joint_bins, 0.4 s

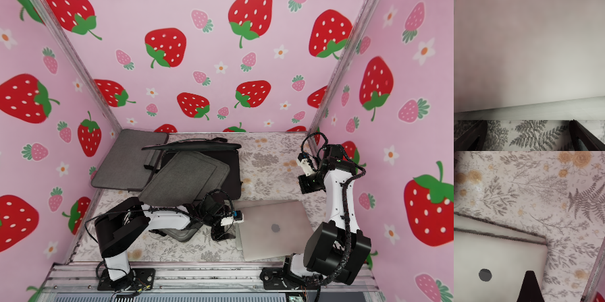R joints -22 84 76 -68 -16 -35, 296 -379 170, 32 17 -93, 26 -96 -8, 0. L joints -57 110 55 2 22 25, 189 -94 14, 0 -68 -74, -100 -1 1, 87. Camera -92 -88 879, 63 1 -78, 0 -100 -2

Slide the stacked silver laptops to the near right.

128 128 128 128 128 128 0 127 131 132 128 127 127 242
